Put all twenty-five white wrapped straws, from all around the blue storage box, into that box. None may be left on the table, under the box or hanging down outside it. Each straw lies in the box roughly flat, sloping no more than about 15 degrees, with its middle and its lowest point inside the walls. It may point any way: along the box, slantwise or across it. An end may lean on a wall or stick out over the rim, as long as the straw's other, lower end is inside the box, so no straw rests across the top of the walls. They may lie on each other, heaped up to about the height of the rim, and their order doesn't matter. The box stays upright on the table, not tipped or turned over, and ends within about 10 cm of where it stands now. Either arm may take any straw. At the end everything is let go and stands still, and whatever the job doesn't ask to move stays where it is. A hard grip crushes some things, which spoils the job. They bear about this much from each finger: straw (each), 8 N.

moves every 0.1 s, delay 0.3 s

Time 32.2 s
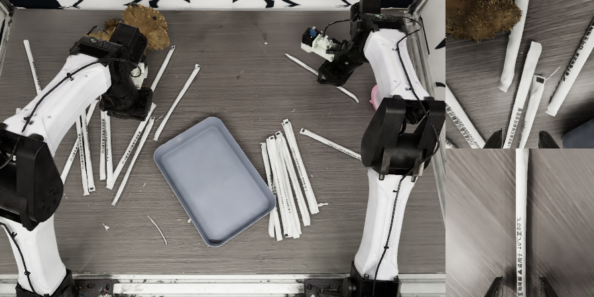C571 R561710375478597514560501580018 L445696341500600500598500481027

R500502497 L520499508499511501500
R500502497 L521500507499511501500
R500497496 L520500506499511501500
R499491496 L520501506499511501500
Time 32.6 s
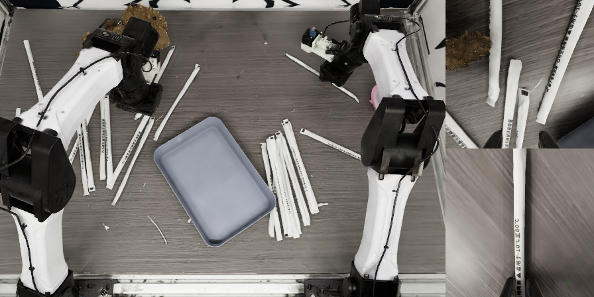C571 R561710376478596515560501580007 L449696344500600500596500473027

R497482493 L519502506499510501500
R495476492 L518502506499510501500
R495473493 L514502503498508501500
R494469492 L512502501498506501500
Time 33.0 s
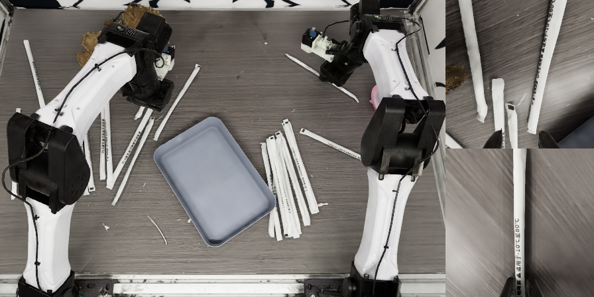C571 R561710375478597515560501580007 L455697348500600500593500464027

R494465493 L509502499499504501500
R495463494 L509502499499503501500
R496460497504501500500 L509502499
R497459499505501500500 L509503500
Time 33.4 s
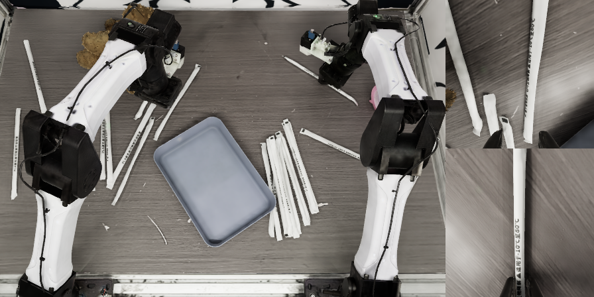C571 R560710373478597511560504580007 L458698350500600500591500458027

R497461499505501500500 L509503500
R497462499505500500500 L509502500500502500500
R497463499506500500500 L509502501
R498465500506500500500 L508501500
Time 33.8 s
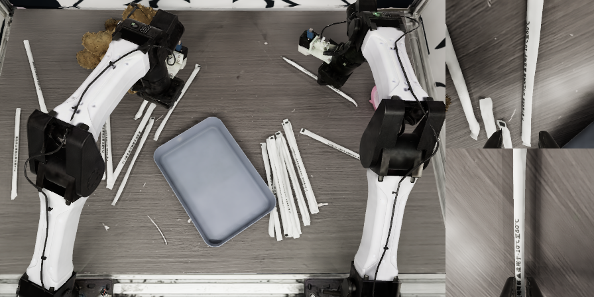C571 R558706371478597509560506580007 L459699350500600499590500457027

R499467501506500500500 L507501500
R500470503506500500500 L507500500
R500472503505500500500 L507500500
R500472503505500500500 L507499500
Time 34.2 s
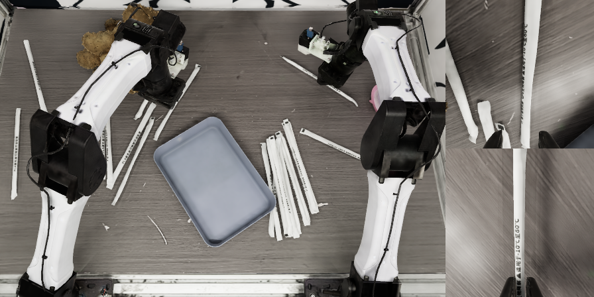C571 R558704370478597509560506580007 L460700351500600499590500456027

R500472503505500500500 L507500500
R500473504506500500500 L506500499
R500477505506500500500 L503500498
R500486504504500500500
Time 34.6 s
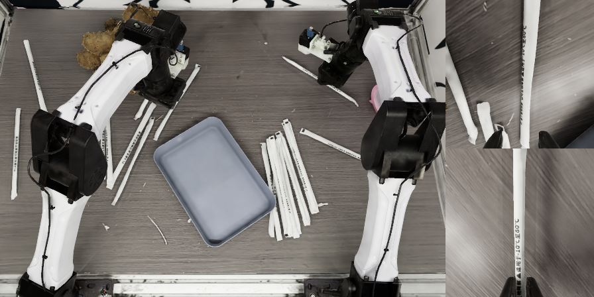C571 R558703369478597509560506580007 L461700351500600499590500456027

R500498503
R500506501
R500509500
R500509499
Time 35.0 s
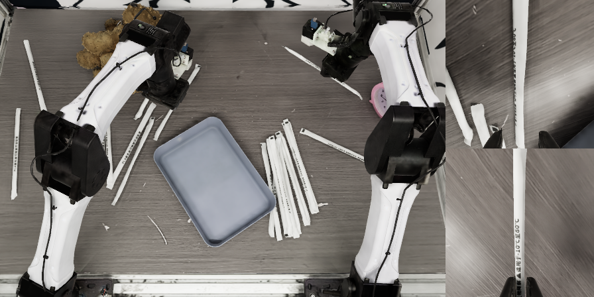C571 R558695371478596515560501580007 L462700350500600499589500455027

R500509499
R500509499
R500509499
R500508499
R500508499
R500506499
R500502500
hold
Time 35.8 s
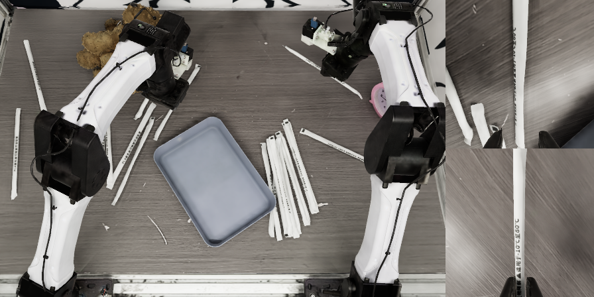C571 R558696371478596514560502580007 L462700350500600499589500455027

hold
L500503500
L500506500
L500509500
L500512500
L500513500
L500513500
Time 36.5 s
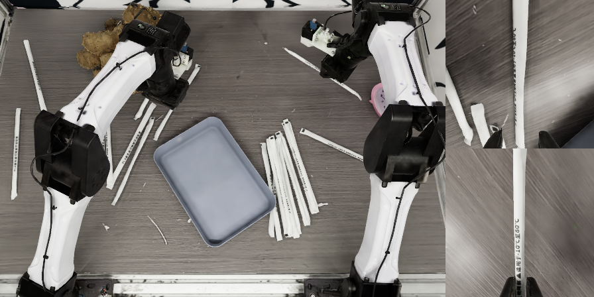C571 R558697371478597514560502580007 L462700350500600499589500455027

L500512500
L500511500
L500509501
L501508501
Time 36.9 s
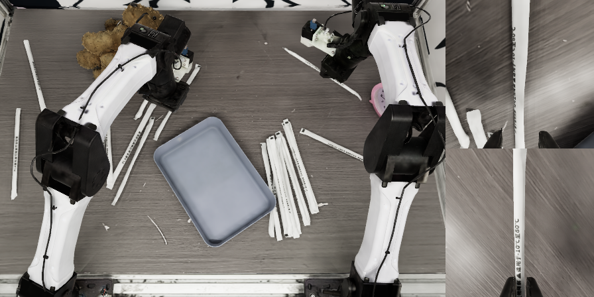C571 R558697371478597514560502580007 L462704350499600498589500455027

L500509501
L500509501
L500509501
L500509500
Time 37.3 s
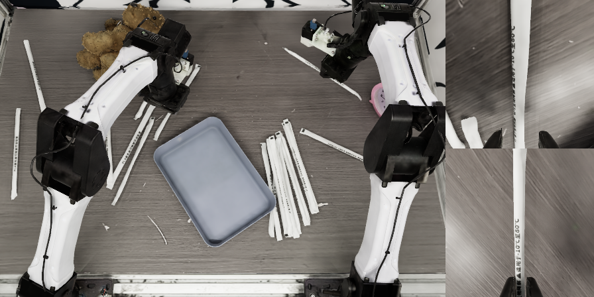C571 R558697371478597514560502580007 L462706350500600499589500455027

L500510499
L500511499
L500511499
L500510500
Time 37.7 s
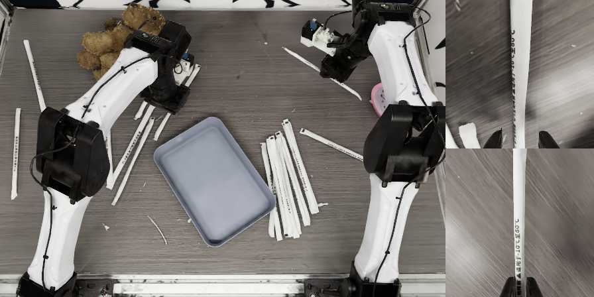C571 R558697371478597514560502580007 L462707350500600499589500455027

L500511499
L500511500
L499512499
L499511499
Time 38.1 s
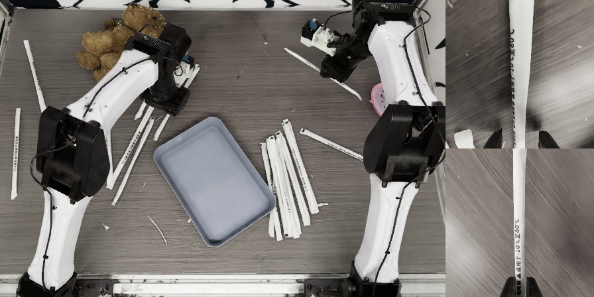C571 R558697371478597514560502580007 L462709350500600499589500455027

L499510498
L500508499
L500507498
L499507498
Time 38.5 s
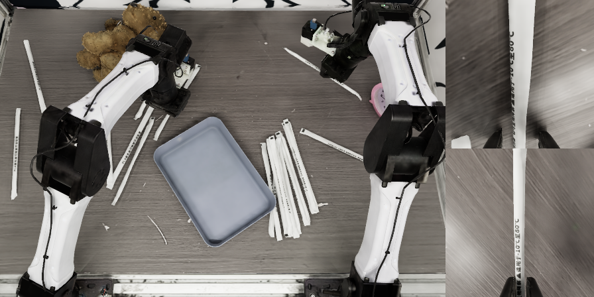C571 R558697371478597514560502580007 L462710351500600500589500455027

L499507498
L500500500
hold
L500499500
hold
L500500500
L500501500
L500501500500500500481
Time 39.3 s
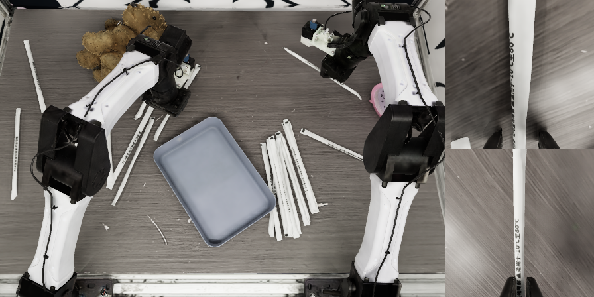C571 R558697371478597514560502580007 L462710351500600500589500455027

L500501500500500500481
L500501500500500500491
hold
hold
hold
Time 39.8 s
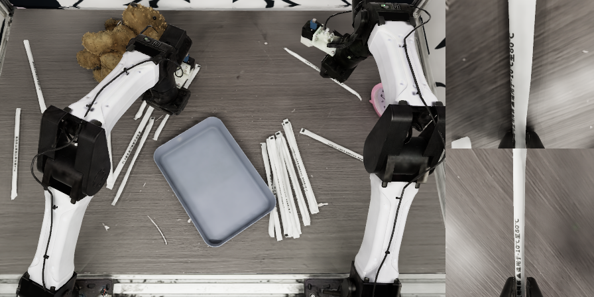C571 R558697371478597514560502580007 L462710351500600500589500455007

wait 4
L501496499
L502491499
L505481497
L508472496
L514462493
L517458490
L513468489
L506481490
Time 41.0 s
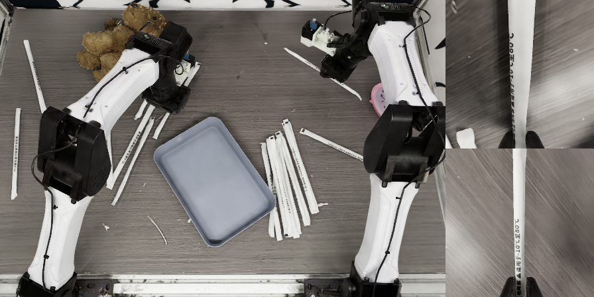C571 R558697371478597514560502580007 L463707351500600500589500455007

L499492491497499501500
L497495493
L499495496
L499495497
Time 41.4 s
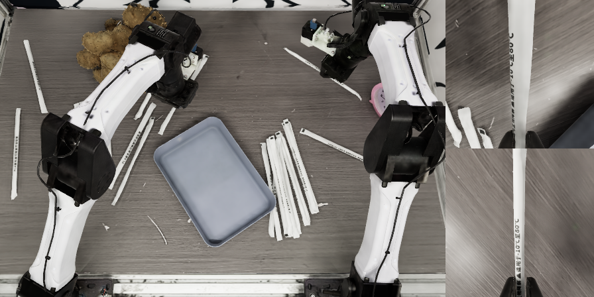C571 R558697371478597514560502580007 L467699349500600501589500454007

L499495498
L500495499
L500495500
L501495501
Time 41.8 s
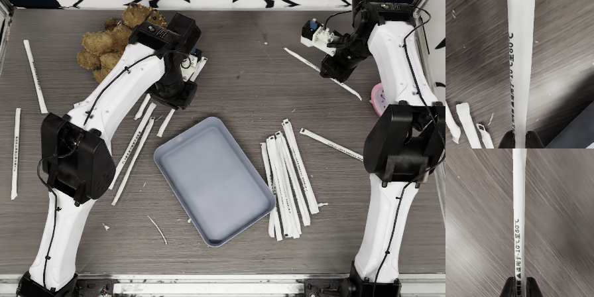C571 R558697371478597514560502580007 L467699348499600499589500455007

L501495502
L501495502
L501495502
L501496501
L501497501
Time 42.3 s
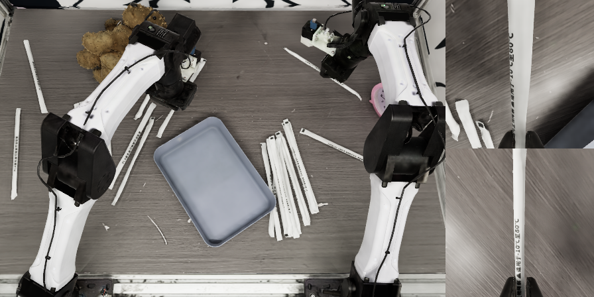C571 R558697371478597514560502580007 L466699348499600499589500455007

L500497501
L500497501
L500498500
L500498500
L500498500
L500498500
L500498500
L500498500
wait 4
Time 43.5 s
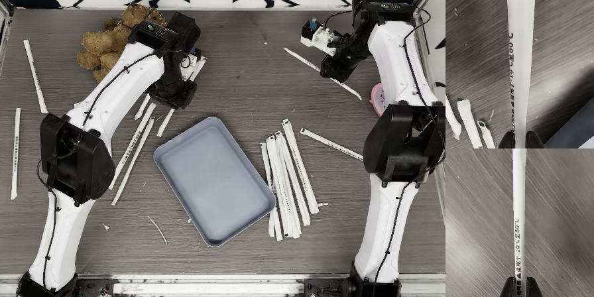C571 R558697371478597514560502580007 L467698348500600500589500455007

hold
hold
hold
L504491494500495500500
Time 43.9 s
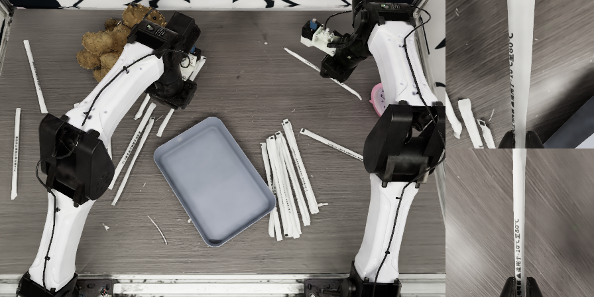C571 R558697371478597514560502580007 L467697348500600500589500455007

L508482488500490500500
L517471475500483500500
L525463464499477501500
L527465459499475501500
L525472459498475501500
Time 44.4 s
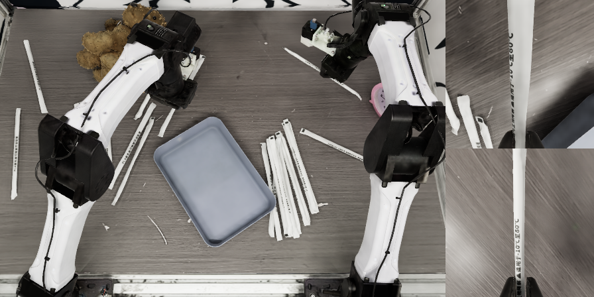C571 R558697371478597514560502580007 L468694347500600501592500461007

L518480465497476501500
L515485466497476502500
L516489464497476502500
L516491465497478502500
